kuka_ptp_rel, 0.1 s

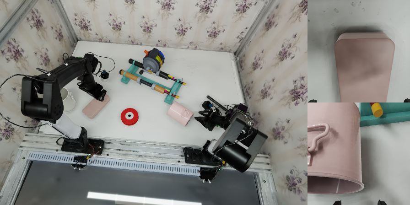R joints -33 71 25 -43 -54 -89, 199 -268 62, 45 69 -57, 84 -54 1, 33. L joints -3 90 61 -62 1 25, 259 291 77, -1 -1 -100, -47 -88 1, 84. Camera -188 -47 839, 50 3 -87, 9 -100 2

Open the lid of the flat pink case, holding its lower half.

R: PTP_REL {A1 0.09, A2 0.06, A3 0.00, A4 0.16, A5 0.01, A6 0.15}
R: GRIP(33.8)
